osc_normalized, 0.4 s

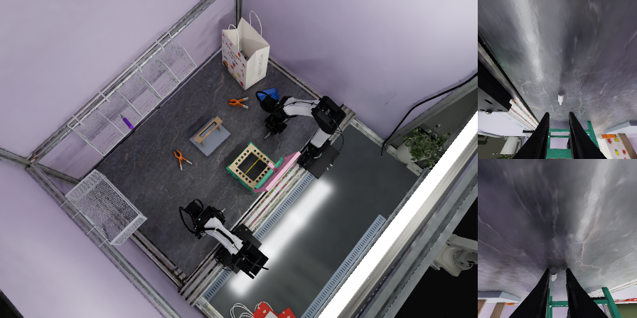R 227 -234 14, -3 30 -95, -100 0 3, 23. L 139 256 55, -1 -31 -95, 100 0 -1, 26. Camera -11 290 1498, 18 -20 -96, -74 -67 0

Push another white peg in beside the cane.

[0.008, 0.003, -0.010, 0.000, 0.000, 0.000, 0.51, 0.005, -0.043, -0.092, 0.005, 0.002, 0.008, 0.52]
